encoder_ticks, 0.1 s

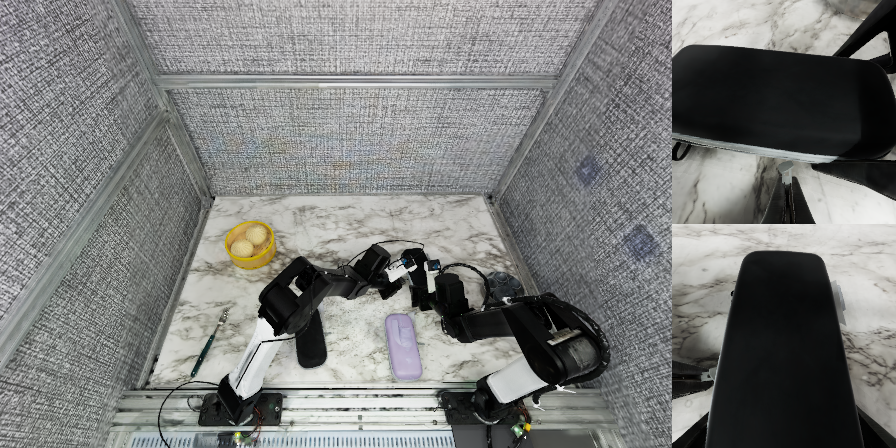R joints 18 91 19 33 7 6, 333 -216 19, 77 12 -62, 16 -99 0, 84. L joints -46 130 78 13 21 16, 350 -144 19, 25 -77 -59, -95 -30 0, 4. Camera -123 68 887, 64 0 -77, 0 -100 0
2257,3083,2265,2425,2129,2114,84,1528,3531,2933,2200,2283,2235,4

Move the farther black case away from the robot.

2256,3090,2271,2427,2123,2109,68,1528,3531,2936,2189,2283,2235,0
